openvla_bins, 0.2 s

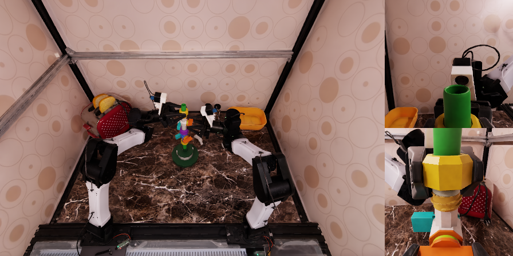R -6 -21 787, -98 -15 9, 18 -76 63, 46. L -39 -68 741, 96 -13 -23, -5 77 -63, 36. Camera 878, 1 -64 -77

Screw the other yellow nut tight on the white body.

128 128 128 128 128 128 98 128 130 131 126 128 129 70
